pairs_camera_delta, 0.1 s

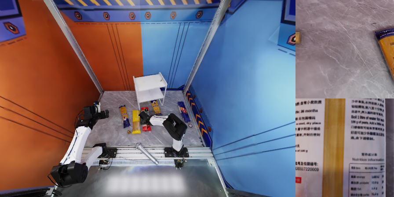R -11 233 933, -9 19 98, 99 -8 10, 91. L -408 128 785, -10 -11 99, 99 -12 8, 96. Camera 890, -1 -65 -76

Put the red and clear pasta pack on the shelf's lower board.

R: position x=+9 y=+11 z=+2 rotation rx=-2.0 ry=+1.7 rz=-1.4 grip=+1 | L: position x=+0 y=+0 z=+0 rotation rx=+0.0 ry=-0.1 rz=+0.0
